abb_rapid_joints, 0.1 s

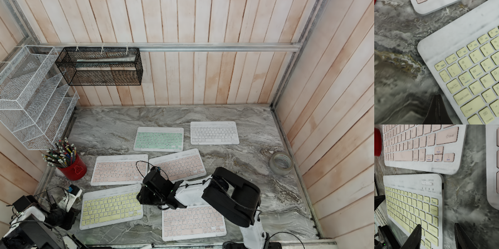R joints 60 112 56 9 -8 60, 212 111 26, 21 65 -73, 13 -76 -64, 41. L joints 51 67 20 -35 28 71, 162 375 14, 44 -21 -87, -38 -92 3, 0. Camera -119 -60 908, 63 -2 -78, -2 -100 0
T_ROB_R: MoveAbsJ [60.1,112.0,55.8,9.1,-8.0,59.8], vmax, fine, tool0;
T_ROB_R: g_MoveTo 40.8;
T_ROB_L: MoveAbsJ [50.5,67.1,19.9,-34.8,28.3,70.7], vmax, fine, tool0;
T_ROB_L: g_MoveTo 0.0;

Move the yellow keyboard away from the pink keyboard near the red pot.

T_ROB_R: MoveAbsJ [61.1,114.0,52.5,12.4,-6.9,60.8], vmax, fine, tool0;
T_ROB_R: g_MoveTo 41.5;
T_ROB_L: MoveAbsJ [49.5,66.2,18.5,-32.8,27.2,69.6], vmax, fine, tool0;
